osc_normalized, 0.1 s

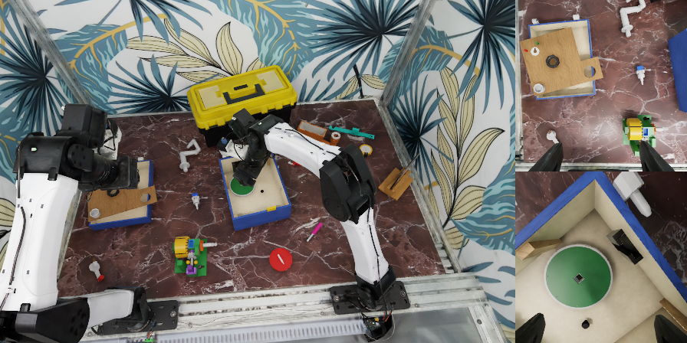R 383 -11 91, 17 19 -97, 86 -50 6, 94. L 253 285 294, 40 1 -92, 1 -100 -1, 68. Camera -139 -7 882, 55 -3 -84, -8 -100 -1

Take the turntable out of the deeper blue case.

[0.000, 0.000, 0.000, -0.001, 0.004, 0.002, -1.00, 0.000, 0.000, 0.000, 0.000, 0.000, 0.000, -0.43]
